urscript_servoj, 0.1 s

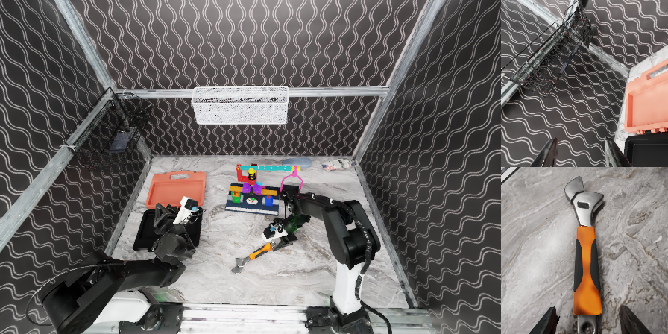R joints 19 112 65 -51 -43 -105, 249 -98 37, -33 62 -72, 87 49 3, 54. L joints -37 80 13 81 -72 70, 295 285 220, 81 59 8, 38 -42 -83, 43. Camera -82 -44 870, 66 4 -75, 3 -100 -3
servoj([0.3321, 1.9623, 1.1392, -0.8932, -0.7579, -1.8304]) # right
rq_move(109) # right
servoj([-0.6540, 1.3877, 0.2316, 1.4224, -1.2605, 1.2193]) # left
rq_move(138) # left

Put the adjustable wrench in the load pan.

servoj([0.3539, 1.9421, 1.1145, -0.8442, -0.7546, -1.7884]) # right
rq_move(108) # right
